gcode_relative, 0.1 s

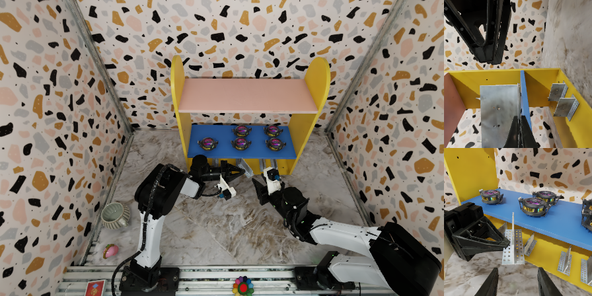R 309 -89 184, 87 47 -17, 47 -88 0, 40. L 361 -31 153, 8 -100 0, 0 0 -100, 2. Camera -116 65 880, 64 -1 -77, -1 -100 1

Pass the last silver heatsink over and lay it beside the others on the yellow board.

T1 G91 G1 X2.4 Y1.1 Z-1.1 A-0.1 B0.2 C0.0 S40.2
T2 G91 G1 X0.0 Y0.0 Z0.0 A0.0 B0.0 C0.0 S0.0
